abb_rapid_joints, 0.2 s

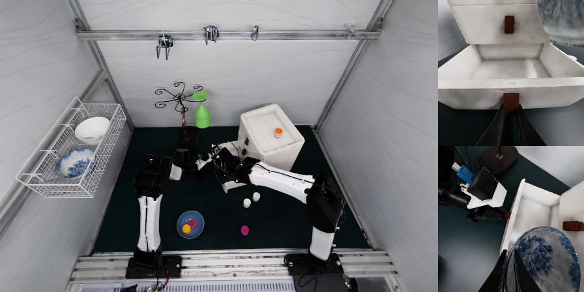R joints 51 108 85 -34 20 11, 350 31 145, 60 18 -78, 49 -85 18, 9. L joints -11 128 62 28 60 35, 429 80 37, 23 -92 -31, -97 -24 -1, 15. Camera -130 65 879, 64 -1 -76, -2 -100 0
T_ROB_R: MoveAbsJ [50.7,107.9,85.4,-33.5,20.1,11.1], vmax, fine, tool0;
T_ROB_R: g_MoveTo 9.3;
T_ROB_L: MoveAbsJ [-11.0,128.3,62.4,27.7,60.3,35.0], vmax, fine, tool0;
T_ROB_L: g_MoveTo 14.7;

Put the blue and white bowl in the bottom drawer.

T_ROB_R: MoveAbsJ [46.8,114.5,94.1,-34.5,18.0,13.6], vmax, fine, tool0;
T_ROB_R: g_MoveTo 0.0;
T_ROB_L: g_MoveTo 11.2;
